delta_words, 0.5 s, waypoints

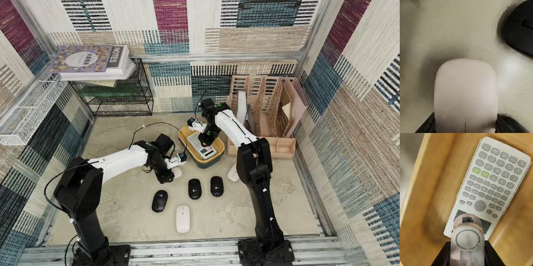R 17 758 559, -23 97 11, 53 3 85, 33. L -155 816 417, 19 98 9, 46 -1 -89, 55. Camera 875, -1 78 63, 100 1 0

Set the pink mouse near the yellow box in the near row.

R left 4 down 42 away 4 tipaway 1 tipright 1 close 33 L left 3 up 16 near 6 tipaway 0 close 40
